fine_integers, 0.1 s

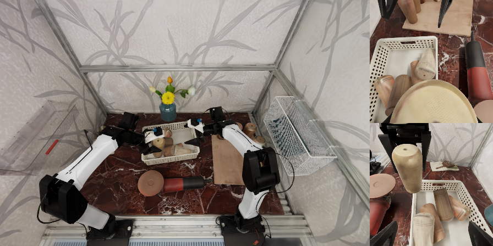R 376 -64 234, 5 95 -32, 99 0 13, 93. L 321 79 229, 17 -70 -70, -99 -14 -10, 62. Camera -91 -45 878, 64 -1 -76, -4 -100 -1
37590,-6415,23422,-14063,-15393,-11500,9342,32132,7904,22901,18871,-17094,8899,6237

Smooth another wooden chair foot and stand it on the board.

36896,-3876,23413,-12496,-15790,-10652,9480,33374,6809,25994,17692,-16124,11352,2093
